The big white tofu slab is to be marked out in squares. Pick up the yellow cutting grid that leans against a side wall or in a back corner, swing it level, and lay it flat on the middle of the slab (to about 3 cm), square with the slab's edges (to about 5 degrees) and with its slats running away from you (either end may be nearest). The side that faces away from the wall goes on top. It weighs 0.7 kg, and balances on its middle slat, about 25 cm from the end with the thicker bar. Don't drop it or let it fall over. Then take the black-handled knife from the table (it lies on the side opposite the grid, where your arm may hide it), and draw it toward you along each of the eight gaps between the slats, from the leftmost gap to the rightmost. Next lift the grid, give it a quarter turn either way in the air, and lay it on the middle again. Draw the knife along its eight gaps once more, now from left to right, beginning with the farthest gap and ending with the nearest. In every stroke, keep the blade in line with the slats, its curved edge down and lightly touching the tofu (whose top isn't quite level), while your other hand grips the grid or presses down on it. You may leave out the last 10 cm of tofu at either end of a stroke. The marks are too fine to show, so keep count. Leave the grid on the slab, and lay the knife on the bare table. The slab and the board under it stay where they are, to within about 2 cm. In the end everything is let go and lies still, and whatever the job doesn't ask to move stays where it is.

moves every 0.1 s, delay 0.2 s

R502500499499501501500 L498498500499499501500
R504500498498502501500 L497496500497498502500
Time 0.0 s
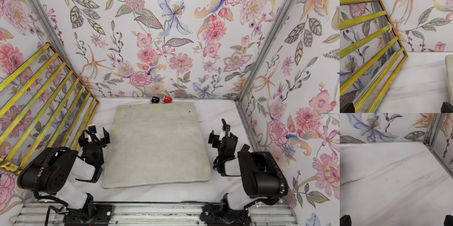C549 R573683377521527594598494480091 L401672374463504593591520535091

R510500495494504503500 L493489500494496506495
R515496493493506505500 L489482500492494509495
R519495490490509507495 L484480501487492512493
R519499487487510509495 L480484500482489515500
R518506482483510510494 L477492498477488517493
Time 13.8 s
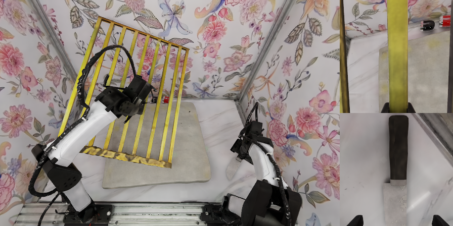C549 R592683343524593527576499435067 L461626377484564575595529495017

L520544482488504501490
L523548480487505500490
L516540483489504501490
L518539483489504501490
L518542485488504500490
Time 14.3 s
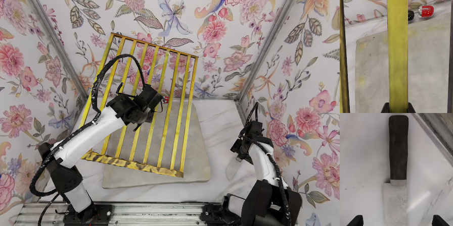C549 R592683343524593527576499435067 L471635373493571570597522488017

L520549484487504500490
L513546486487503502490
L512550487485501502490
L512552488483498501490
L513557489482496500490
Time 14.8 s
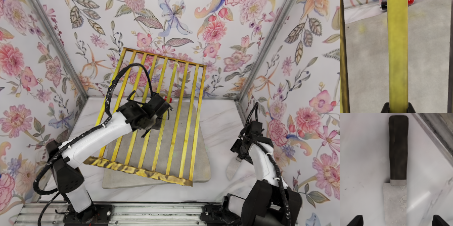C549 R592683343524593527576499435067 L480645369502576565598513482017

L506548489484497502490
L502549490483493502490
L499547490483491501490
L498546491483490501490
L498542491483490501490
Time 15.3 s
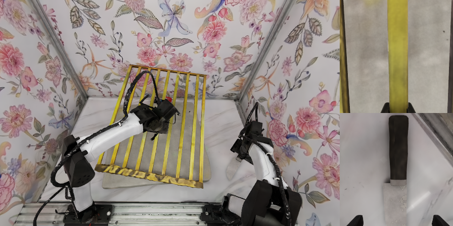C549 R592683343524593527576499435067 L488658369504584555599505485017

L495534491485491502490
L492526492486492502490
L489521491487493503490
L487520490488494504490
L485520488488496505490
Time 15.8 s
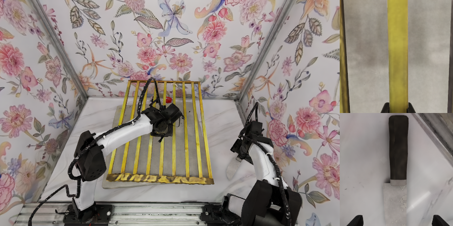C549 R592683343524593527576499435067 L493670370504589545600498496017

L485521487488496506490
L485521487488497506490
L485522488487497506490
L485520488488497506490
L484516488489498507490
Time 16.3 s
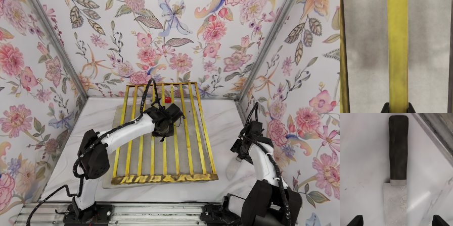C549 R592683343524593527576499435067 L494673371504591542600494501017

L483513487490499507490
L483511486490500507490
L482511486490500508490
L482511486490500508490
L482510486491500508490
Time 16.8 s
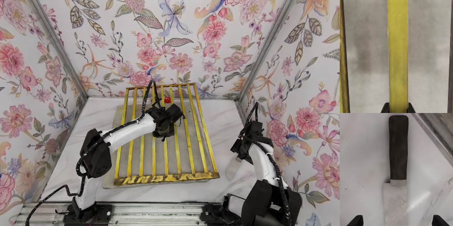C549 R592683343524593527576499435067 L494675371505591540600493503017

L483510486492500508490
L486508486493500507490
L489507489494500506490
L492505491496500504490
L495503494497500503490
